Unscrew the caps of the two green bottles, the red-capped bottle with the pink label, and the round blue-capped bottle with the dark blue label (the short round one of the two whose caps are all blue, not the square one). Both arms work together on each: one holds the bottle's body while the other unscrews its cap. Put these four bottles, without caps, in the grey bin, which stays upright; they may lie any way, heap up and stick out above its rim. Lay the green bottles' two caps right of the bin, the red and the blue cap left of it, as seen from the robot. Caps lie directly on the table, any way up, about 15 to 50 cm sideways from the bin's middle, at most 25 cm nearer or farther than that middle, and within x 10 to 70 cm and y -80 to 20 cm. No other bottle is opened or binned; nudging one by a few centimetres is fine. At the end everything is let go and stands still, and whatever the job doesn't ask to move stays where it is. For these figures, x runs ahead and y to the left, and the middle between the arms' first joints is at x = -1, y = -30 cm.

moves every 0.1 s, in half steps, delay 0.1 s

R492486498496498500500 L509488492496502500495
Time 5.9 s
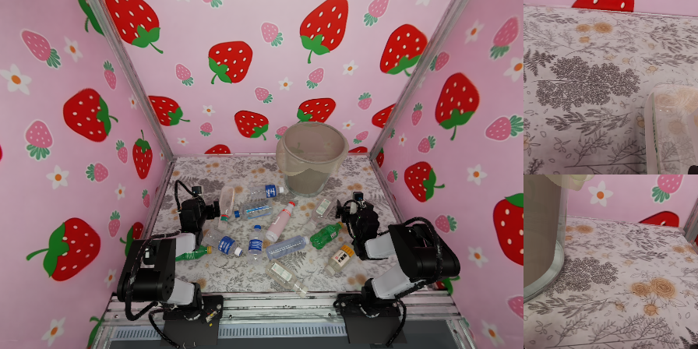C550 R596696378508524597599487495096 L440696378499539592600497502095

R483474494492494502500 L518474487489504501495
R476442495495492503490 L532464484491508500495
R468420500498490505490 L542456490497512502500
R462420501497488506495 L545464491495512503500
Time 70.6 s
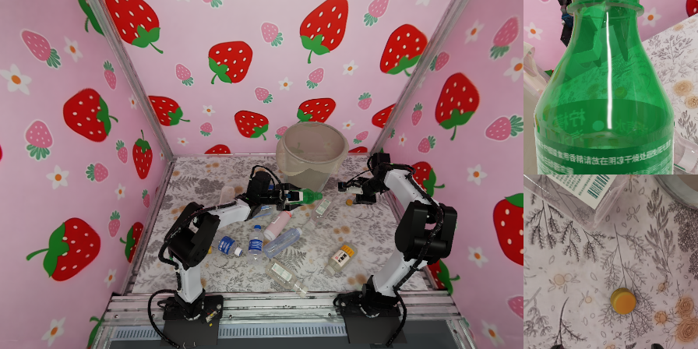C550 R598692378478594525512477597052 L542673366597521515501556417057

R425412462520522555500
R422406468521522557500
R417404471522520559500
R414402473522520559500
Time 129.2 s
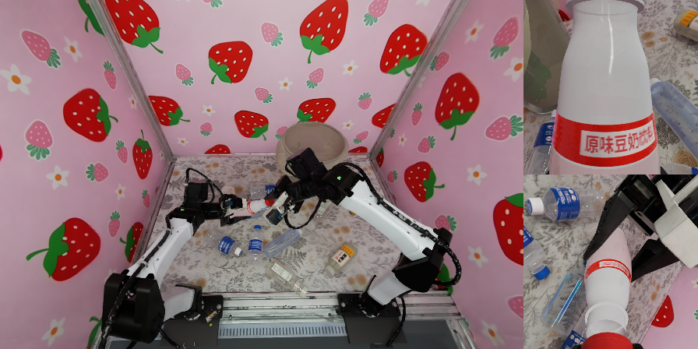C550 R505645344432572515441435548030 L490667348590535526512537408052

R508510509493508499490
R517516518488514500490
R533530534479526500490 L499498503500500500490
R543538544470536501490
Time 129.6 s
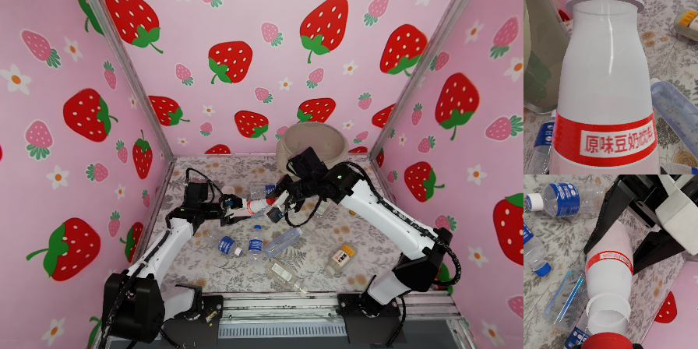C550 R507646346433572516443436551030 L490667348590535526512537408052

R547542547466540501490 L501498502500500500504
R546538545464542505490
R542544541462542506490 L501498502500500500490
R539550540461544504490
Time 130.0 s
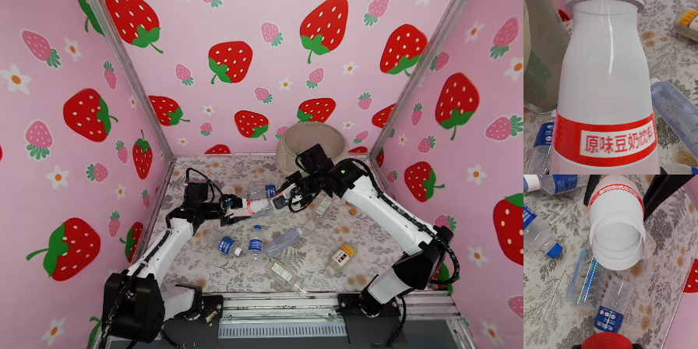C550 R516652355437575520456444570030 L490667348590535526512537408052

R536552539461544504490 L498498501500500500504
R532554540459544505490
R531558538459546505490
R528558537458546503490 L501502497500502500490
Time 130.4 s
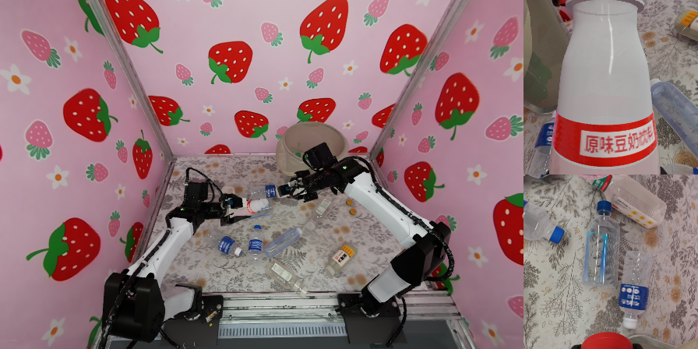C550 R523659362440577521475457587030 L490666349590535526512538408052

R525558532460546502490
R521558529460546502490 L501502497500500500504
R517560525460546502490
R513562523461548499490 L501500497499500498490
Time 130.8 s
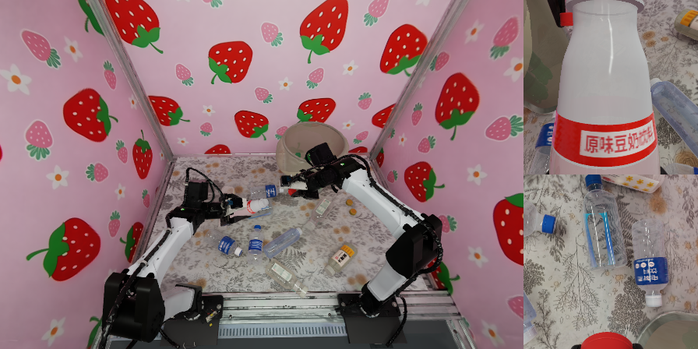C550 R529667368444581520499475597030 L490666349590535526512538408052

R504568516460548498490
R500570512462550494490 L499500498499500498504
R486576499464550488490
R473578490465552483490
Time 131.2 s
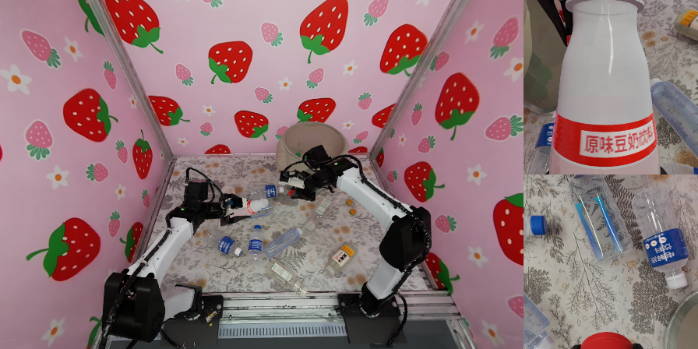C550 R530675370449584518518490598030 L490666349590535526512538408052

R460580479466550480490 L501500497499500498490
R457580476468552479490
R462574482469556478490 L501500497500500500504
R468568488471558477490
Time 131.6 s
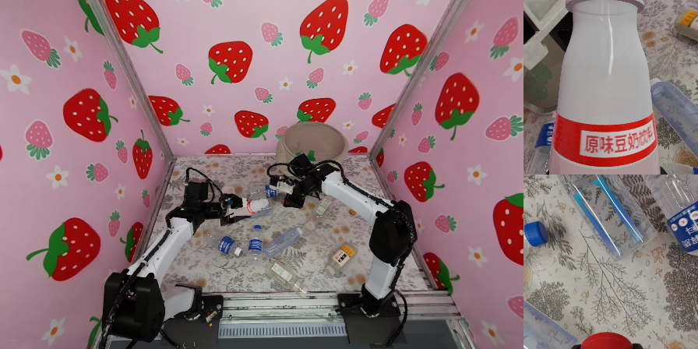C550 R523688365461591513541505591030 L490666349590535526512538408052

R470558492472558479490 L501500497500500500490
R474552491471556477490
R481546490469556478490 L500500500500500500504
R482544489468554477490
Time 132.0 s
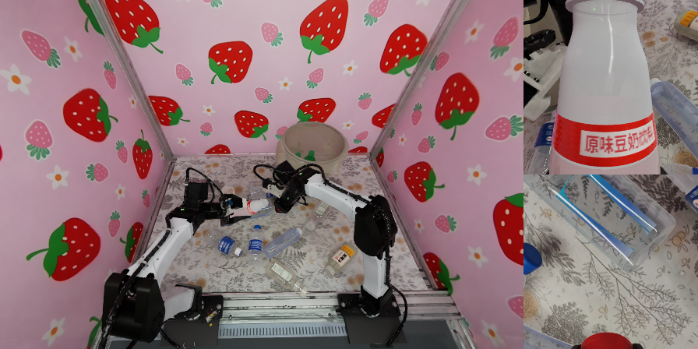C550 R517695365470595509560511579030 L490667348590535526512537408052

R487554489469552478490
R488566491469550478490 L500500500500500500490
R492576491477538483490
R494574494485526486490 L500500500500500500504
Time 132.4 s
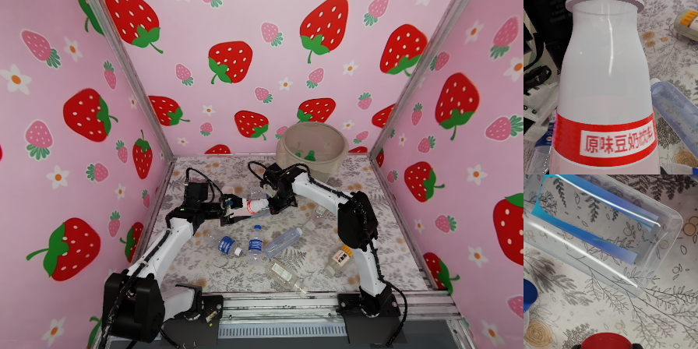C550 R514703365478597502578516561030 L490667348590535526512537408052

R494564494492516491490
R495546496496510493490 L500500500500500500490
R498546492496506493490
R501546490498504492490 L500500500500500500504
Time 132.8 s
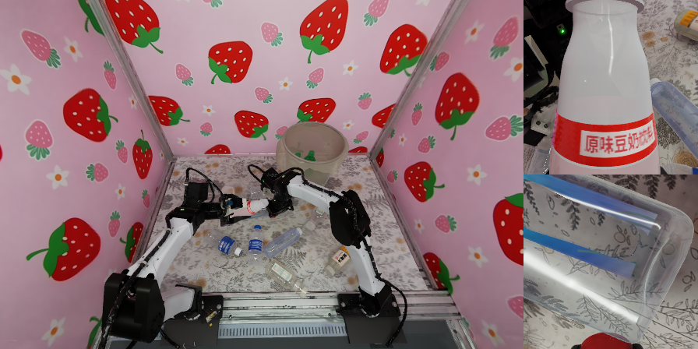C550 R513710365480598500583517553030 L490667348590535526512537408052

R502550487495502491490
R504548486495500491490
R503544489497500490490 L500500500500500500490
R504540486497500490490
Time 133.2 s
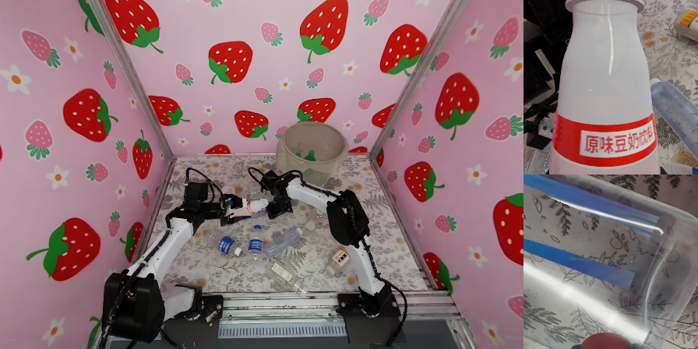C550 R512714365480598500584517552030 L490667348590535526512537408052

R504540486497500490490 L500500500500500500504
R504542486495500491490
R507538487495500491490 L500500500500500500490
R507532487497500490514
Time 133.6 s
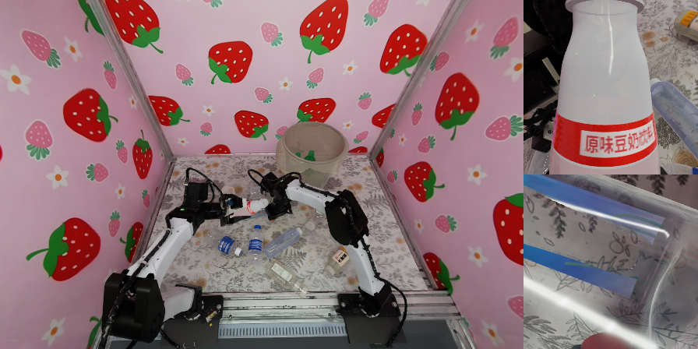C550 R512717365480598500584517552030 L490667348590535526512537408052

R507526487497500490513 L500500500500500500504
R507524487498500492510
R507522487497500490500
R507522487497500490500 L500500500500500500490
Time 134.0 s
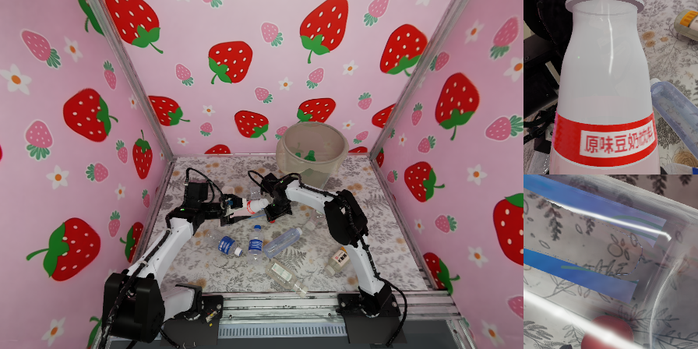C550 R512718365480598500584517552042 L490667348590535526512537408052

R506516490496500493500
R507512492497500495500 L500500500500500500504
R506506494
R505502497 L500500500500500500490
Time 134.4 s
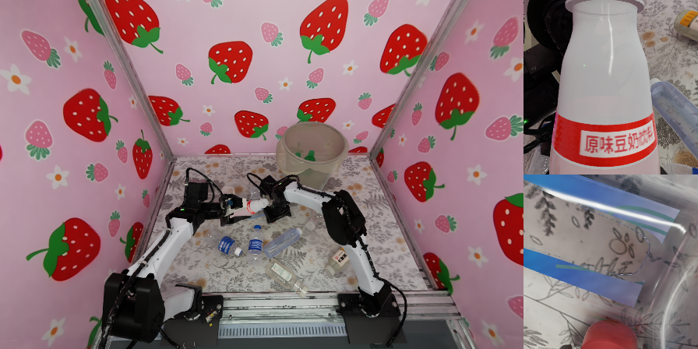C550 R512720364482598499584516552042 L490667348590535526512537408052

R505502497
R502502496 L500500500500500500504
hold
R502452499
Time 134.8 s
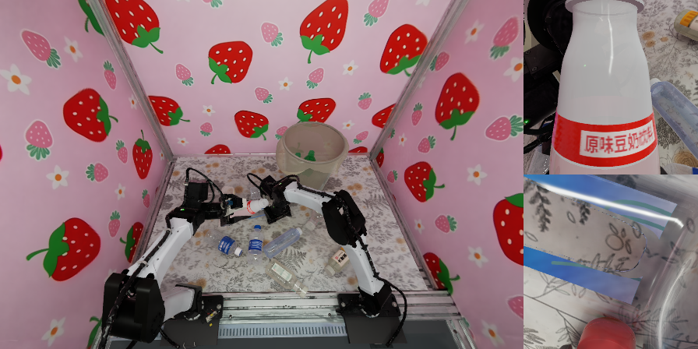C550 R513720363483598499584515552042 L490667348590535526512537408052

R502404499 L500500500500500500490
R494372501511498515500
R486354503524496530500 L500500500500500500504
R491374492533494541500
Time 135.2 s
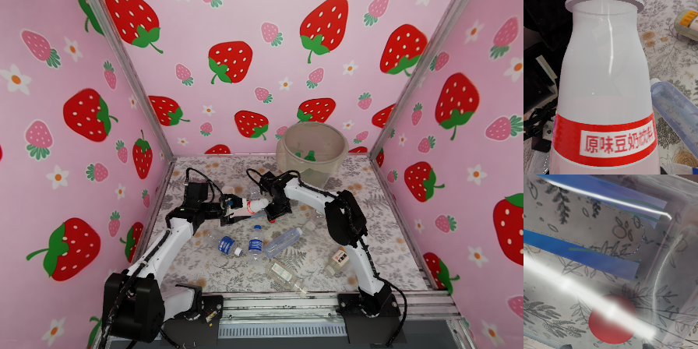C550 R513712363483598499584515552042 L490667348590535526512537408052

R487396489539492549500
R478418494542488554500 L500500500500500500490
R468424504546486557500
R464420509549484558500 L500500500500500500504
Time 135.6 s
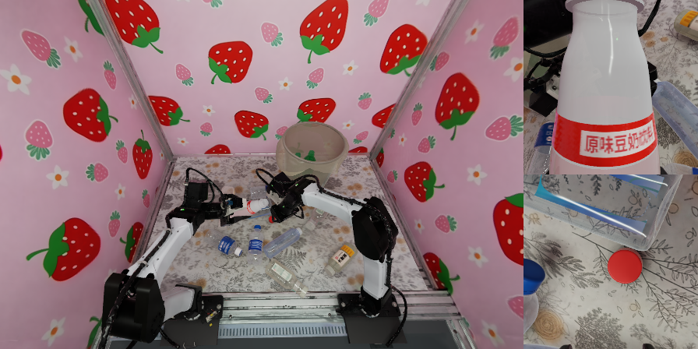C550 R517703357468594510580521555042 L490667348590535526512537408052

R465410508550484559500
R467404507550484559500 L500500500500500500490
R469400506550484559500
R468396509551482561505 L500500500500500500504
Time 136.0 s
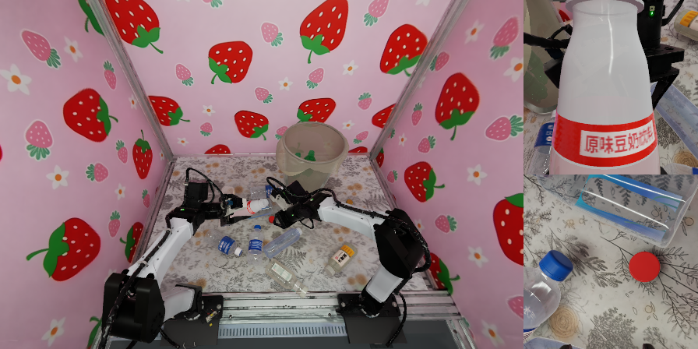C550 R516699353450584521573527563042 L490667348590535526512537408052

R468390509552482560505
R467380512553480562500
R469372511556480562500 L500500500500500500490
R474364508556480562500
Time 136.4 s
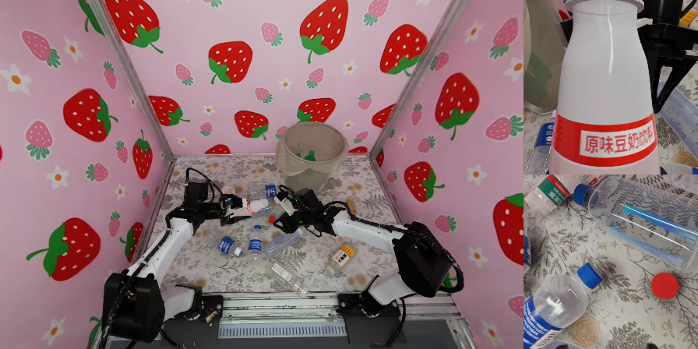C550 R515691351430565530561531573046 L490667348590535526512537408052

R478360501557480560500 L500500500500500500504
R479352496559478559500
R483346491560478558500
R488342484562476557500 L500500500500500500490
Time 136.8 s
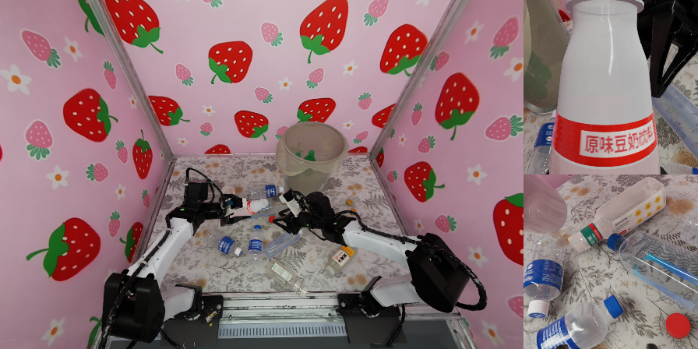C550 R513681349417545534550530581046 L490667348590535526512537408052

R494338478563476554500
R498332471565476553505 L500500500500500500504
R501330465564476551505
R479346471559478547500 L500500500500500500490
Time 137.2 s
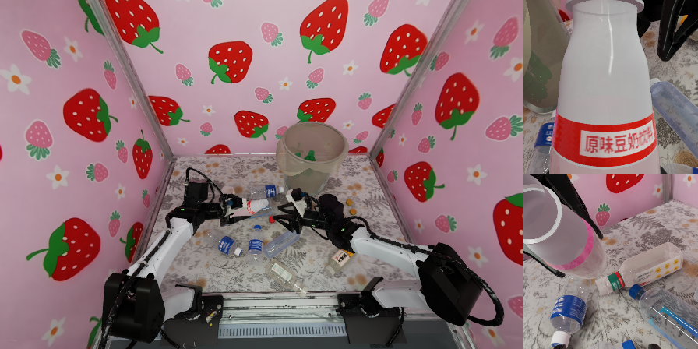C550 R511664346407517532535520592051 L490667348590535526512537408052

R459362477555480540500
R455396489543486531500 L500500500500500500504
R456416495533490522500
R470426501528496521500
